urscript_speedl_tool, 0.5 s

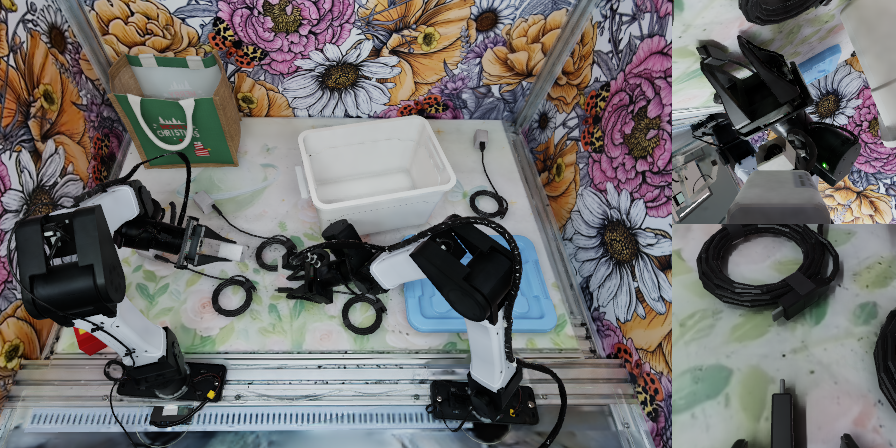R -80 830 380, -83 55 -3, -3 1 100, 39. L -203 710 404, 91 41 2, 19 -46 87, 34. Camera 844, 2 83 55, 100 -2 0

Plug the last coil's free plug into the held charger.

speedl(in_tool([0.001, -0.001, 0.000, 0.00, 0.00, 0.00]), a=5) # right
rq_move(148) # right
speedl(in_tool([0.000, -0.001, 0.000, 0.00, 0.00, 0.00]), a=5) # left
rq_move(255) # left
